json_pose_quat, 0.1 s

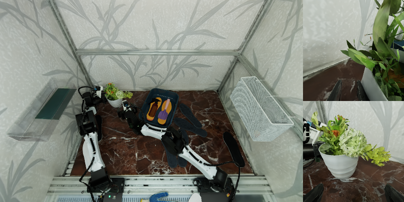R 490 248 104, 90 42 -10, 42 -91 0, 93. L 649 405 68, 74 -67 -11, -64 -74 21, 21. Camera -115 52 889, 64 0 -77, 0 -100 0
{"right": {"position": [0.490, 0.248, 0.104], "rotation": [0.146, -0.723, -0.157, -0.656], "gripper": 0.093}, "left": {"position": [0.649, 0.405, 0.068], "rotation": [0.306, 0.719, -0.193, 0.594], "gripper": 0.021}}

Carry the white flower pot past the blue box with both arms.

{"right": {"position": [0.489, 0.253, 0.083], "rotation": [0.148, -0.718, -0.166, -0.660], "gripper": 0.094}, "left": {"position": [0.639, 0.378, 0.044], "rotation": [0.356, 0.714, -0.231, 0.557], "gripper": 0.020}}
